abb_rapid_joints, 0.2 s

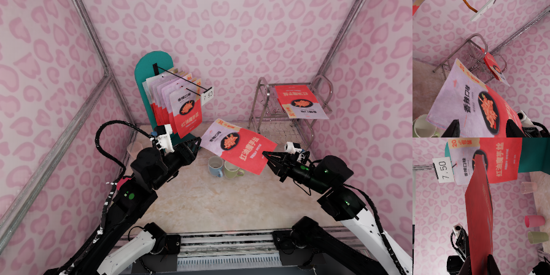R joints 30 34 45 -11 -23 93, 193 -122 379, 61 79 0, -5 4 -100, 12. L joints -37 43 58 -16 3 -50, 230 122 420, 77 -64 -3, -39 -51 77, 43. Camera -145 95 870, 66 -2 -75, -3 -100 0
T_ROB_R: MoveAbsJ [30.1,33.5,45.3,-11.4,-22.8,93.4], vmax, fine, tool0;
T_ROB_R: g_MoveTo 11.9;
T_ROB_L: MoveAbsJ [-37.0,43.1,58.0,-16.0,2.8,-49.6], vmax, fine, tool0;
T_ROB_L: g_MoveTo 43.4;

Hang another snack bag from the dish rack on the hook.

T_ROB_R: MoveAbsJ [29.5,32.1,45.6,-7.7,-19.5,91.9], vmax, fine, tool0;
T_ROB_R: g_MoveTo 6.0;
T_ROB_L: MoveAbsJ [-36.8,43.2,58.3,-15.7,3.1,-49.6], vmax, fine, tool0;
T_ROB_L: g_MoveTo 44.3;
